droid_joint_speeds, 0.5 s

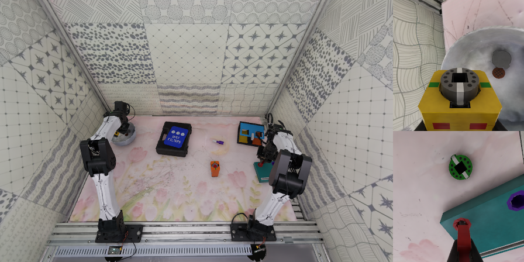R joints -19 107 82 -64 0 6, 328 -420 70, 0 0 -100, -43 -90 0, 11. L joints 5 131 117 -48 -32 24, 537 442 111, 34 55 -77, -7 -80 -60, 52. Camera -106 -40 878, 63 -1 -78, -1 -100 1

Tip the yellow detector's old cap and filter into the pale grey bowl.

[0.00, 0.00, 0.00, 0.00, 0.00, 0.00, 1.00, 0.06, 0.03, 0.15, -0.11, 0.03, 0.77, 0.57]
